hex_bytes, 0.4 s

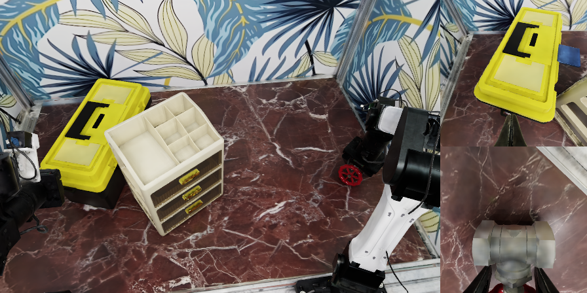R 398 744 484, 6 99 10, 69 3 -72, 47. L -351 539 335, -9 57 82, 99 0 11, 0. Camera 774, 0 80 60, 100 0 0

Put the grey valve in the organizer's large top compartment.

8077F37FB80A7F67FF8A6800800800800800800FFF
